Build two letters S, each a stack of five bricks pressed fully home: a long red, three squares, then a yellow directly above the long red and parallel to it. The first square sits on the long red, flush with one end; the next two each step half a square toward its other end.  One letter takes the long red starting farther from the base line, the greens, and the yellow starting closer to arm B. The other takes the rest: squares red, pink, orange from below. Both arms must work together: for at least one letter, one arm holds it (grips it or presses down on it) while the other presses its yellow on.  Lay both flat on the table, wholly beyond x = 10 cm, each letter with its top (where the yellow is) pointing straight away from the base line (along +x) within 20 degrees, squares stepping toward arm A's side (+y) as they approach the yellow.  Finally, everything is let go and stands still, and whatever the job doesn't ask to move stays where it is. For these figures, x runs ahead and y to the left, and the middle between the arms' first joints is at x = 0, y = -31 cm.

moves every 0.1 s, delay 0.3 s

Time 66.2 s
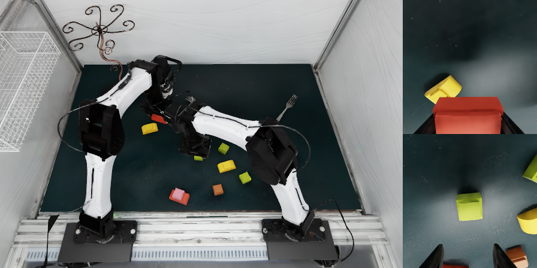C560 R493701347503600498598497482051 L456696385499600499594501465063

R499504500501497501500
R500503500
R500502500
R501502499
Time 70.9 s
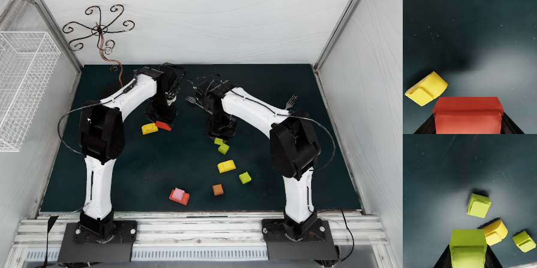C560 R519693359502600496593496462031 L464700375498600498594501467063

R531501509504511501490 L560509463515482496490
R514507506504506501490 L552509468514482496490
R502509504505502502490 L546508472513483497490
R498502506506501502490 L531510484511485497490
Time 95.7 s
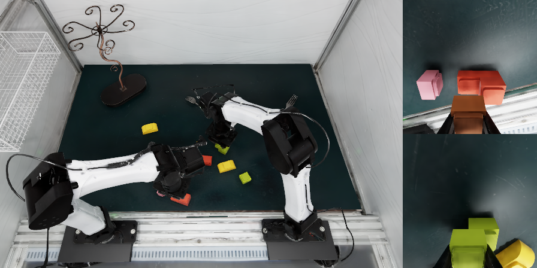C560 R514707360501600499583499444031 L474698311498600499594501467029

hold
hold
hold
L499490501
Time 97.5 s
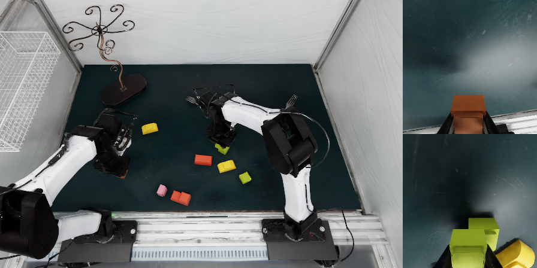C560 R514707360501600499583499444031 L423701328498600498596501471029

L502526508503504498490
L502517507502503498490
L502512505
L502508502
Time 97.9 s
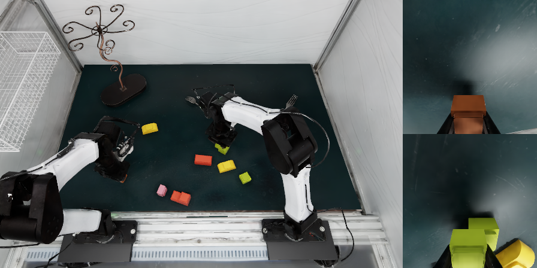C560 R514707360501600499583499444031 L422709328498600497594501465029

L501507499
L501507498
L501507497
L501506497
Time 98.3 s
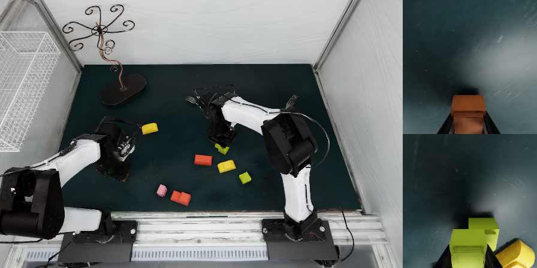C560 R514707360501600499583499444031 L422710330498600500593502464029

L501504498
L502502500
L502501500
hold
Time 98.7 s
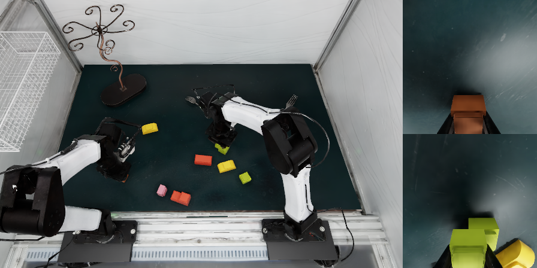C560 R514707360501600499583499444031 L422711330498600499593501463029

hold
hold
hold
R499490500 L500499499500500500515
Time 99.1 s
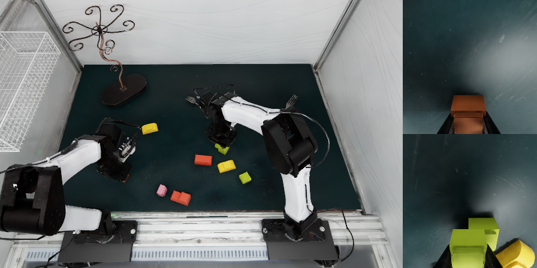C560 R514707360501600499583499444031 L422712330499600499593500463029

R499480500 L500498499500500500515
R497464498500498500490 L500497500500500500514
R497452494500495499490 L500496500
R488458481500485499490 L501485501
R479469469499475498490 L501473501
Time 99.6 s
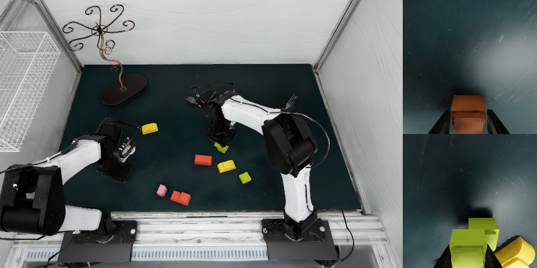C560 R512702361500600499583500444031 L423712330499600499593500463043

R474482461499469498490 L502452502501501500500
R472489463499467498490 L503437503502502500500
R478495471500472499490 L512447496500513500500
R483498479501477500490 L520464485498524501500
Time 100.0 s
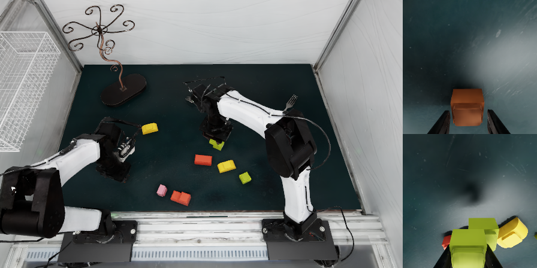C560 R505695355500600499592499460031 L423706330499600499593500463043

R490503487501485500490 L531487476495538502500
R496508492501491500490 L536498477496545502500
R500508496501495500490 L539502482499550501505
R503507496 L539505483500551501505
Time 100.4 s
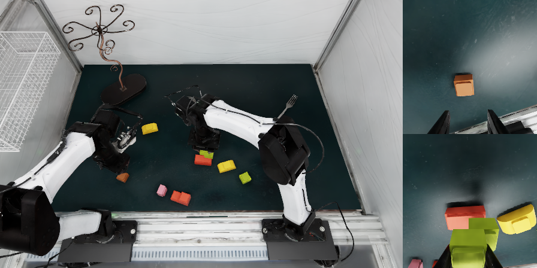C560 R498695347501600498599499484031 L429694329500600500584501446043

R502503498 L539508484501552500500
R502501497 L540509487501553500500
R503501497 L539510489501551500500
R503501497 L539509490501550499500
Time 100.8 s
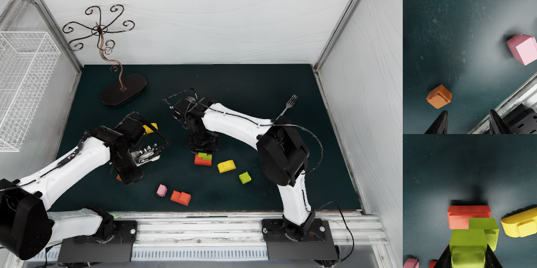C560 R497697346500600499599500487031 L443696322499600499537499407047

R502500497 L535507493502544499500
R501498498 L532505495502539498500
R501497499 L525505498503527498505
R501497500 L520505501503518497505
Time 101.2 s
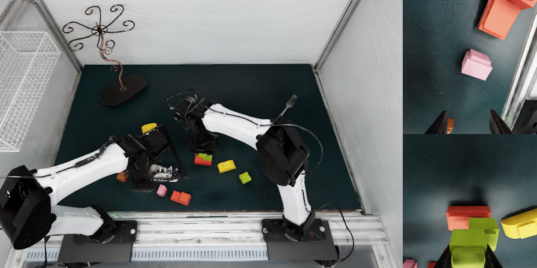C560 R498698346501600498599499488031 L453700317497600498493498400047

R501496501 L514502504503510497500
R500496502 L509500504502505498500
R500496502 L505499503502503499500
R500498502 L504498502
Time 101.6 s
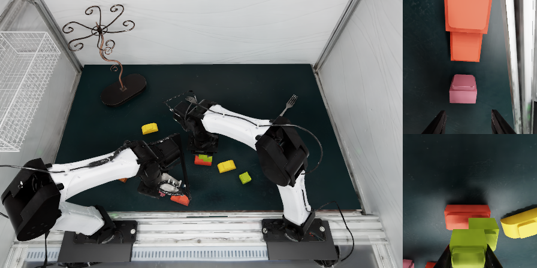C560 R498698345501600498599499489031 L459702316498600499470499405051

R500499501 L503498501
L503498501
L502498502
L501498502
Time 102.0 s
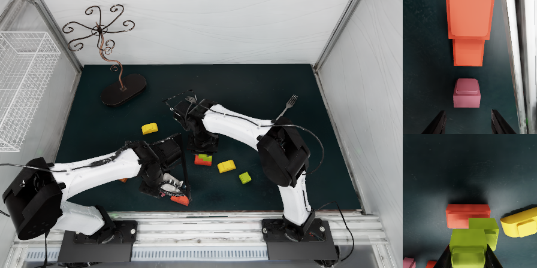C560 R498697345501600499599499489031 L460702316499600500469499405051

L501498502
L502498502
L502498502
L502498502
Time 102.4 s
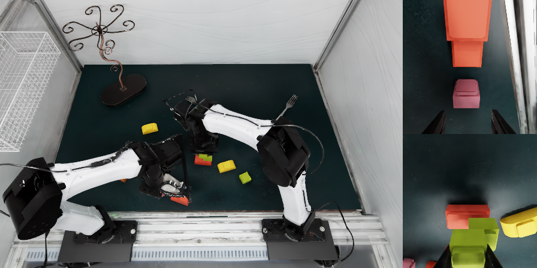C560 R498697345501600499599499489031 L460702316499600500468500405051

hold
hold
hold
hold
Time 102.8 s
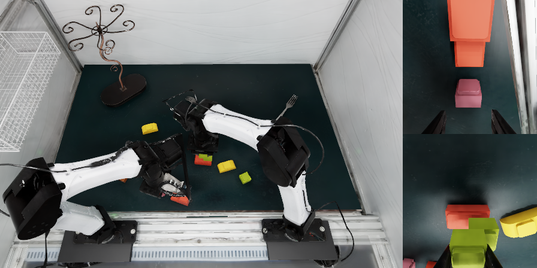C560 R498697345501600499599499489031 L460702316499600501468501405051

R499502499500502500490 L501503499
R499504498 L501506499
R499506498 L502510499
R500508498 L501514499
R502507498 L499518498
R502506498 L496521496
R502504498 L496522496
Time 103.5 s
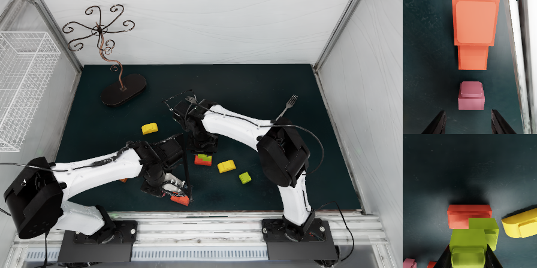C560 R497698345500600499599500488031 L462703317500600502467502406051

R501504498 L497522497
R502504498 L498519497
R502504498 L498515497
R502503498 L497510497
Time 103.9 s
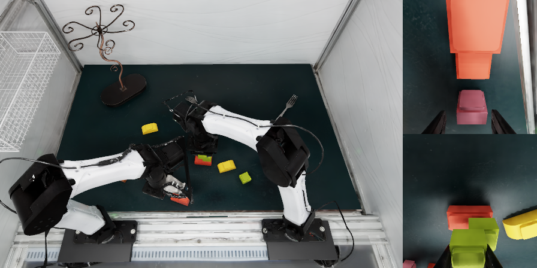C560 R497698345500600500599500488031 L461708317500600501467501406051

R501502499 L497507497
L496506496
L495506495
L494506495
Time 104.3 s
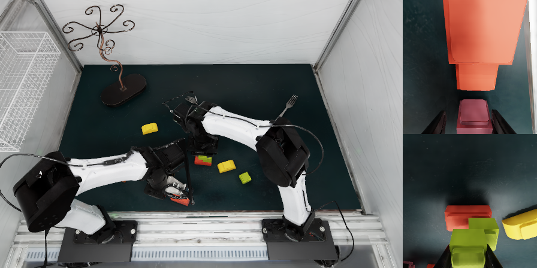C560 R497699345501600499599499487031 L462710317501600502467502406051

L495505495
L497503497
L499501499
hold
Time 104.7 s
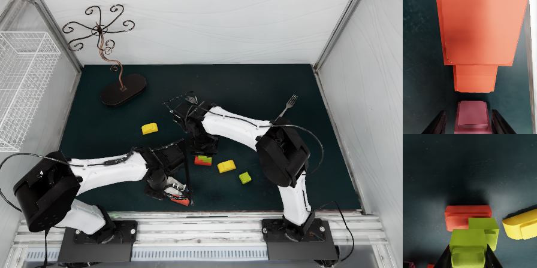C560 R497699345501600499599499487031 L461711316500600501467501406051

hold
R500501500500501500490 L499500500500500500484
R500502500 L499499500500500500484
R500503500 L500500500500500500485
R500503501 L500500500500500500493
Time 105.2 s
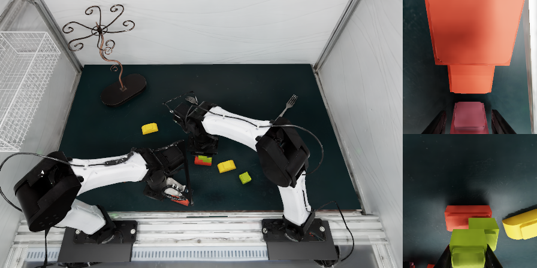C560 R497699345501600499599499487031 L461712316499600501467501405041

R500503501 L500499501500500500466
R500503501 L500499501500500500468
R500504500 L500488501500500500470
R500504500 L500477500500500500470
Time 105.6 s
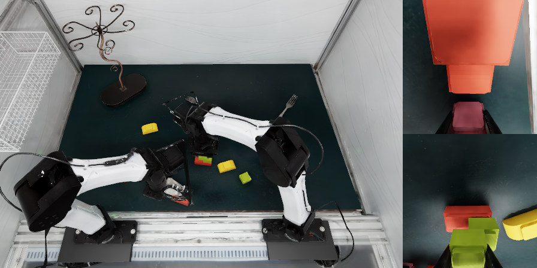C560 R497700345501600499599499486031 L461712316499600501467500405031

R500504500 L501461502499499497470
R500504501 L503449505499499493490
R499504501 L503461508495497482490
R500505501 L501479509491496474490
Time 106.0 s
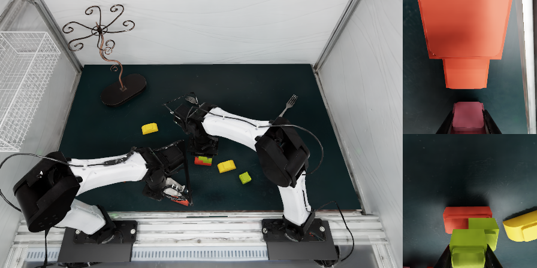C560 R498701345501600499599499486031 L461708316498600500467500405031

R500505500 L502497510488496467490
R500506500 L509505510488498460490
R500514500 L517504513491499454490
R500522500 L523500518494499450490
